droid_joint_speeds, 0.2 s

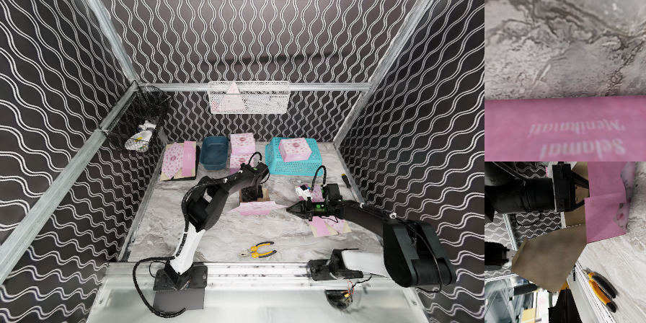R joints -1 77 26 -17 -75 25, 210 -146 121, 11 97 -23, -7 -22 -97, 0. L joints -43 128 97 -56 3 -44, 315 1 15, 0 -8 -100, 2 -100 8, 0. Camera -60 72 799, 63 -3 -78, -5 -100 0

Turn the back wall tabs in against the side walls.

[0.08, 0.59, 0.53, -0.39, -0.03, -0.46, 1.00, 0.00, 0.00, 0.00, 0.00, 0.00, 0.00, 1.00]
